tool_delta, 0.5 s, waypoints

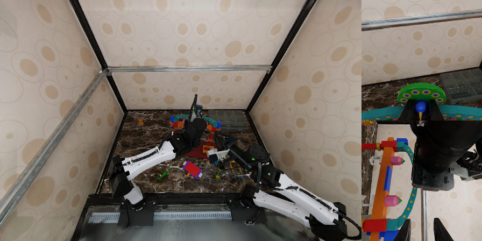R 170 520 348, -60 -1 80, 1 -100 -1, 26. L 82 512 468, 15 16 98, 98 6 -16, 17. Camera 897, 0 76 65, 100 0 0

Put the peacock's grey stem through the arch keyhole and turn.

R500500500500500500499 L503502503501500498493
